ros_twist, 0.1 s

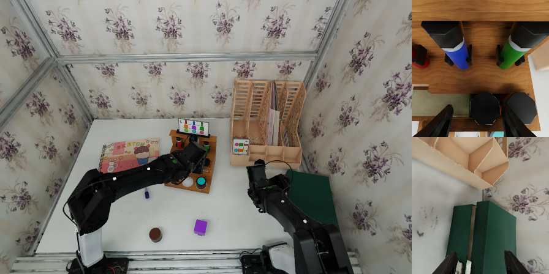R 272 -384 105, 48 -70 -52, -1 -60 80, 51. L 379 -32 122, 68 -16 -72, -22 -98 1, 57. Camera -127 -76 873, 65 -1 -76, -2 -100 0

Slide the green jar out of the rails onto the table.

right_twist: {linear: {x: 0.000, y: 0.000, z: 0.000}, angular: {x: 0.00, y: 0.00, z: 0.00}}
right_gripper: {position: 0.052}
left_twist: {linear: {x: 0.013, y: 0.023, z: -0.003}, angular: {x: -0.06, y: -0.03, z: -0.08}}
left_gripper: {position: 0.046}
